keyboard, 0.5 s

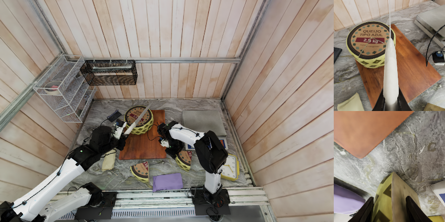R 59 832 333, 17 97 -16, 61 3 79, 44. L -224 675 381, 37 58 72, 89 0 -46, 16. Camera 890, 0 77 63, 100 0 0

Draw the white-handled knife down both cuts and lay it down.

R> d33 w13 e19 x1 L> x16
